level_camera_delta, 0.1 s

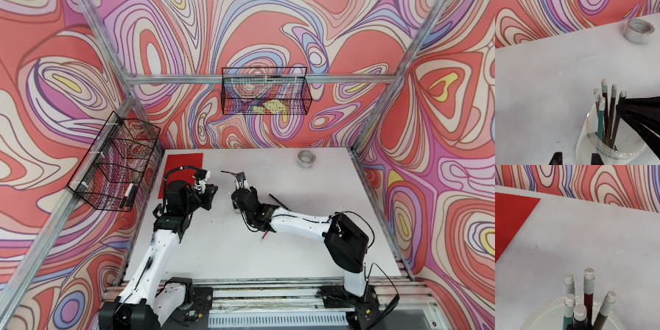R -38 738 462, -28 41 87, 95 0 31, 6. L -138 676 425, 49 41 77, 87 -12 -49, 16. Camera 904, -1 78 62, 100 1 0

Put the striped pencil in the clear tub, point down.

R500500500500500500513 L500500500500500500510
